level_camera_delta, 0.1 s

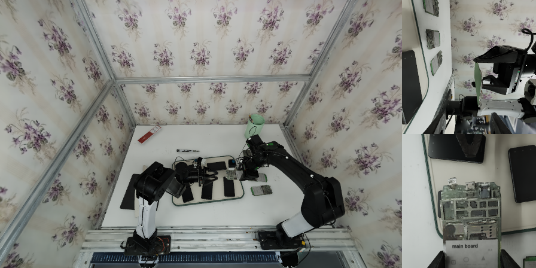R 195 762 401, -40 92 1, -1 -2 100, 50. L 66 782 405, 100 3 7, 2 -100 4, 44. Camera 899, -1 75 67, 100 1 0

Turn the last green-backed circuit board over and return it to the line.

R533521474497500498495 L476488493504502501527
